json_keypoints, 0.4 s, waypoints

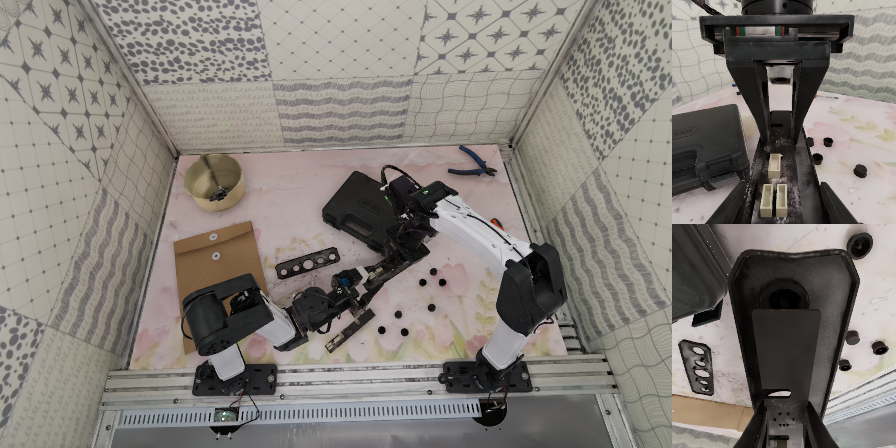R 250 -90 133, -13 25 -96, -82 -57 -4, 24. L 206 -32 127, 57 -82 -8, -82 -57 -5, 49. Camera -139 38 977, 51 2 -86, -1 -100 -2
{"right": {"points": [265.5, -120.0, 248.0, 267.9, -77.2, 133.8, 231.7, -102.5, 132.1]}, "left": {"points": [138.1, 65.8, 136.4, 178.1, -51.9, 124.8, 234.9, -12.7, 128.2]}}

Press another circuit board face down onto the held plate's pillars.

{"right": {"points": [266.8, -118.7, 248.2, 273.1, -73.7, 133.6, 226.5, -106.1, 132.3]}, "left": {"points": [138.4, 65.9, 136.8, 188.0, -45.0, 125.4, 224.9, -19.7, 127.6]}}
